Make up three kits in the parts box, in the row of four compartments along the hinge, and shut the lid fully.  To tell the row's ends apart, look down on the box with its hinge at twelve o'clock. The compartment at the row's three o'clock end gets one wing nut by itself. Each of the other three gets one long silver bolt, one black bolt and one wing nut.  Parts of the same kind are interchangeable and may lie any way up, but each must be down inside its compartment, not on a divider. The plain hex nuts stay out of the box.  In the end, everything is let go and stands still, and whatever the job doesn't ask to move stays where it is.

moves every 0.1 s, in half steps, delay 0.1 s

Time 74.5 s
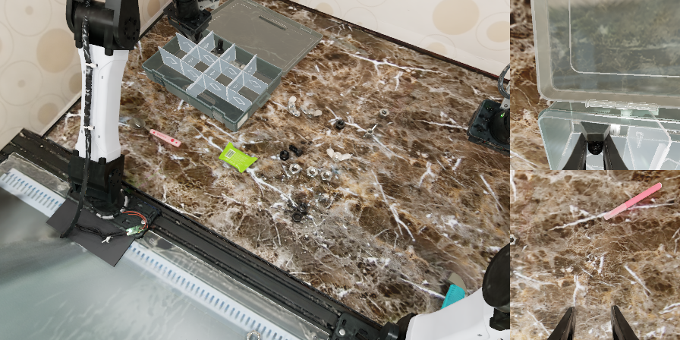C563 R610642337519591536588500453031 L461668429498600508582507443013

L501502506
L500502504502500499504
L500502504
L500502504
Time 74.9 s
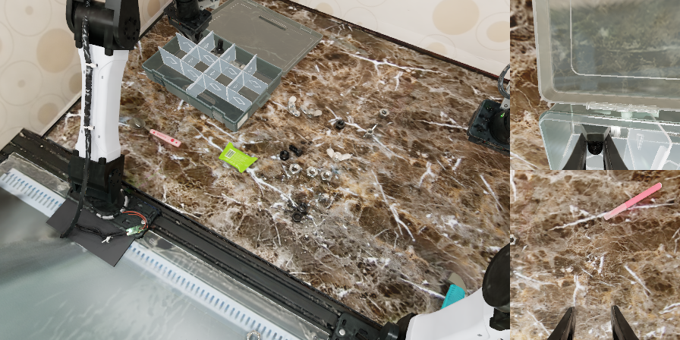C563 R610642337519591536588500453031 L461668429498600509582507443013

L499502503500502500490
hold
L500502500498500501504
hold
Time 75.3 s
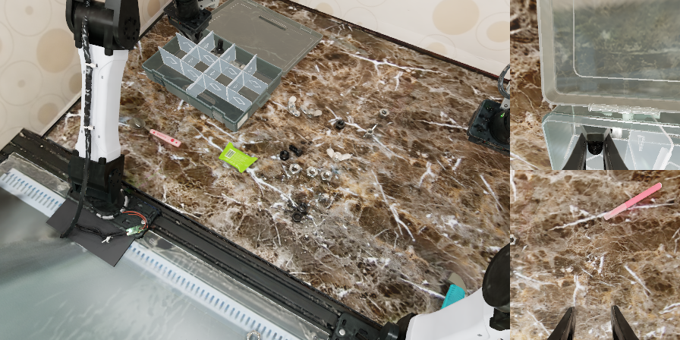C563 R610642337519591536588500453031 L461668430498599510582507443013

L500502500500500500490
L500502500500502500514
L500502500498502501507
L500502500500500500505
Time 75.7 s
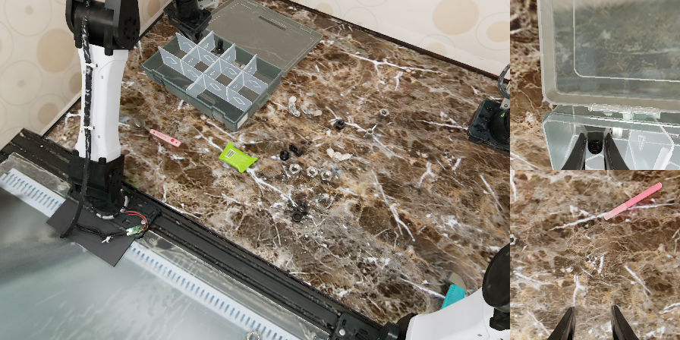C563 R610642337519591536588500453031 L461668430498599510582507443018

hold
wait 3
L500486500
L500472500
L502432499
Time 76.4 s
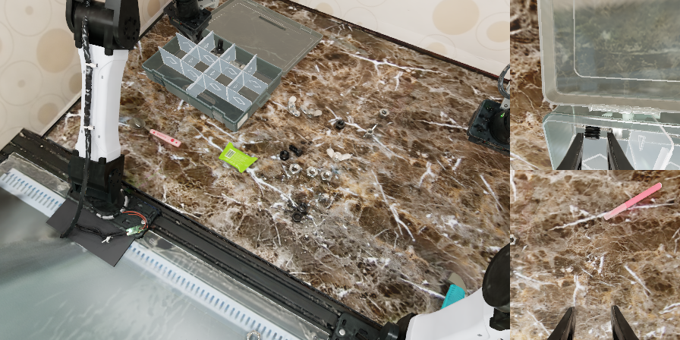C563 R610642337519591536588500453031 L461667430498599510582507443020

L501400497498502501500
L514388472495512503500
L527400442490524506500
L557436388481544511504
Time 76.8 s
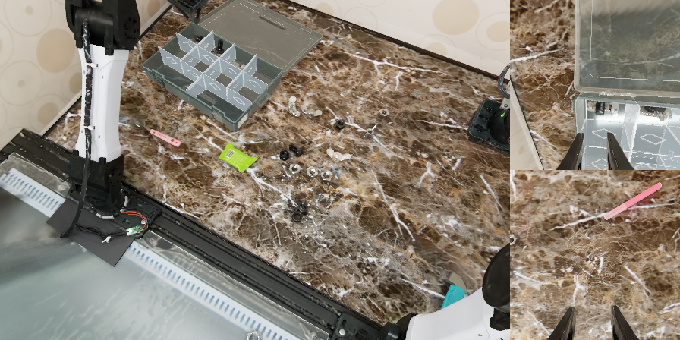C563 R610642337519591536588500453031 L462652432499599514581509442020

L588446357482560512500
L608452340485574510507
L610454340489582509505
L600472351488588507507
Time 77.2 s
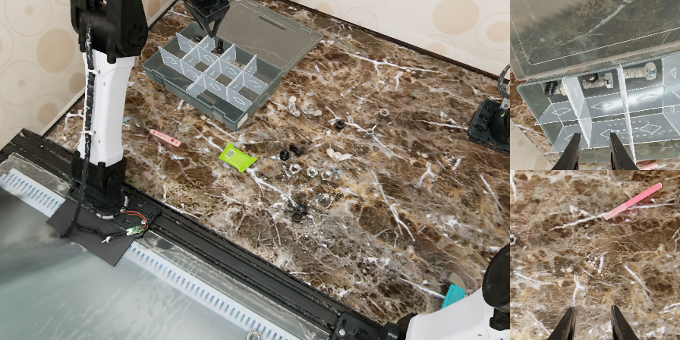C563 R610642337519591536588500453031 L476648413496600505560506420026

L594490356488590507505
L592506357486592508507
L594510356487596505505
L598512359487596501500
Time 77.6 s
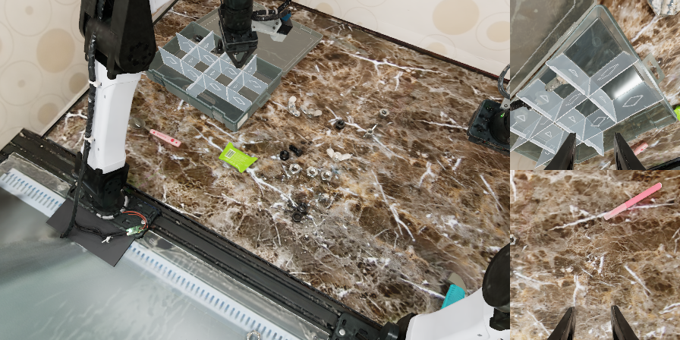C563 R610642337519591536588500453031 L493649391493600500517501401035

L597516361485594497500
L594522365484588495500
L594534365482582496500
L588544374481570499500
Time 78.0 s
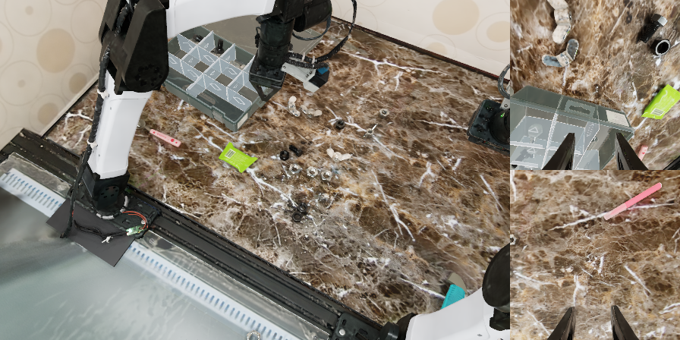C563 R610642337519591536588500453031 L510651370493600499469497405036

L581548386484558500500
L569534409486544496500
L557520425490532494500
L541510445491520496500
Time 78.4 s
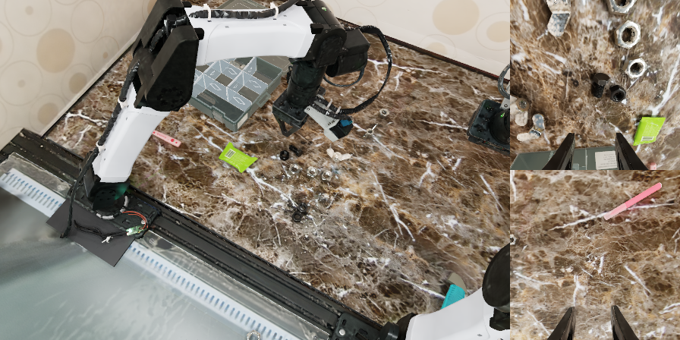C563 R610642337519591536588500453031 L522660354490599496442491419036

L530506458492514498500
L517502470492508498500
L507500476493506499500
L502496478493504499500
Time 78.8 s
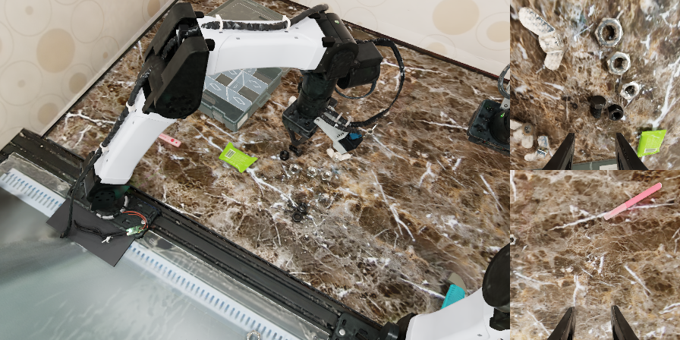C563 R610642337519591536588500453031 L526661350492600495437491423036

L502496478493504499500
L502496478493504499500
L502496478493504499500
L501498481
L499498487
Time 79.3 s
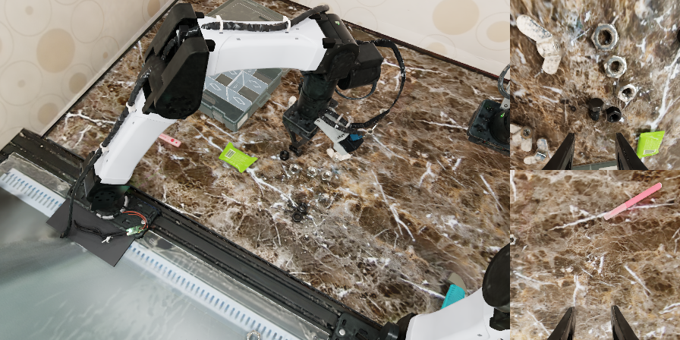C563 R610642337519591536588500453031 L527661349492600494436490424036

L498498492
L496498497
L496498500
L496498500
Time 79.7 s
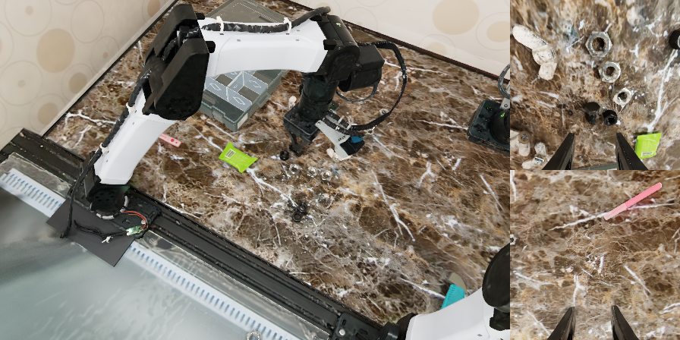C563 R610642337519591536588500453031 L527661347492599492435489425036

hold
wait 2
L499512503500494500500
L499524503500490500500
L499546503500484500500
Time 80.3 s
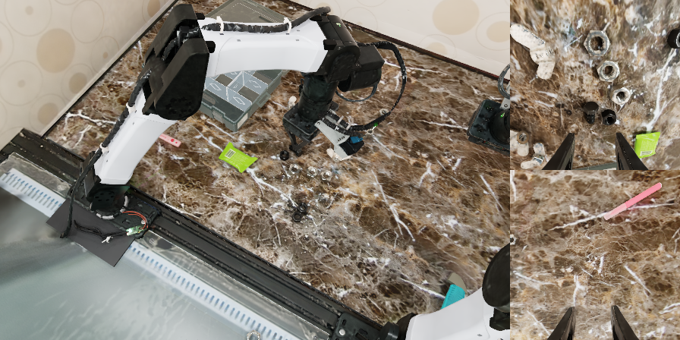C563 R610642337519591536588500453031 L526661347492599492435489425036

L503562505502478499500
L508562507503482496500
L514556508503486496500
L514544508502490495500
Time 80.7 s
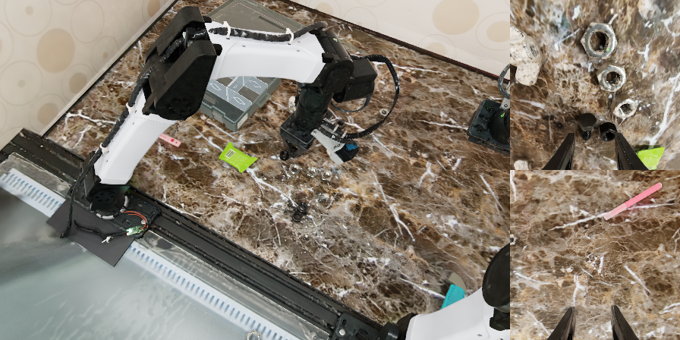C563 R610642337519591536588500453031 L525668346491599491440487421036

L510538506501492497500
L505530504500494500500
L503524505500494500500
L502520503
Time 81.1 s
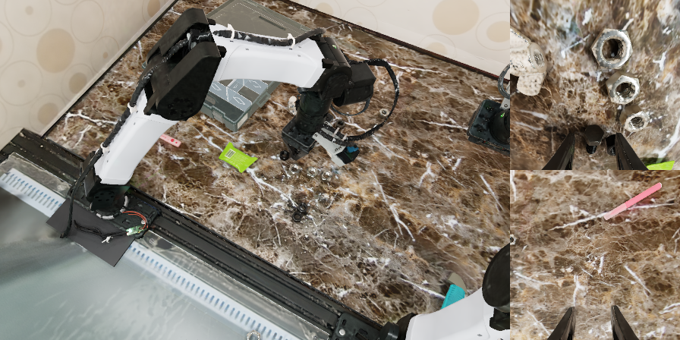C563 R610642337519591536588500453031 L527671347492599492441489420036

L499518503500494500500
L499518503501494502500
L497518504501494502500
L499514503
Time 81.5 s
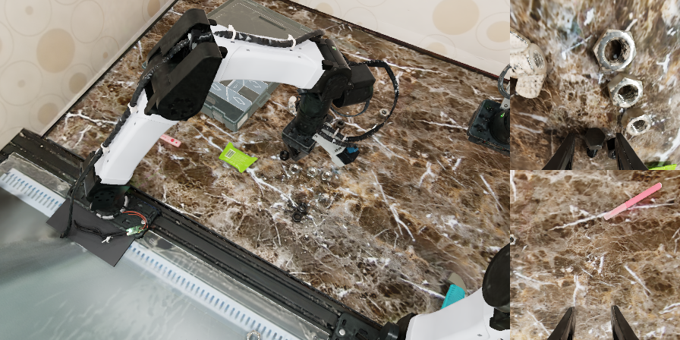C563 R610642337519591536588500453031 L527672347493599492441489420036

L499512503
L499508503
L499504503
hold
